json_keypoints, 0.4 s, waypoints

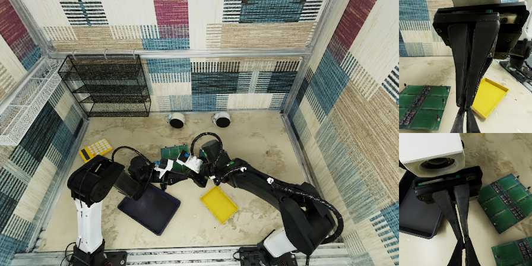R 275 -21 138, 24 71 -66, 94 -34 -2, 4. L 277 -6 112, -9 -100 0, -100 9 1, 3. Camera -127 -61 884, 63 -1 -77, -3 -100 -1
{"right": {"points": [245.7, -106.2, 216.8, 263.8, -16.6, 138.1, 286.0, -24.7, 137.6]}, "left": {"points": [287.5, 113.6, 112.1, 265.4, -4.9, 112.3, 288.3, -7.0, 112.1]}}

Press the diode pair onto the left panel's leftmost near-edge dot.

{"right": {"points": [245.4, -108.7, 219.0, 265.5, -19.9, 140.3, 284.3, -26.7, 139.9]}, "left": {"points": [287.3, 115.4, 109.9, 251.6, -1.9, 110.3, 301.9, -6.4, 109.6]}}
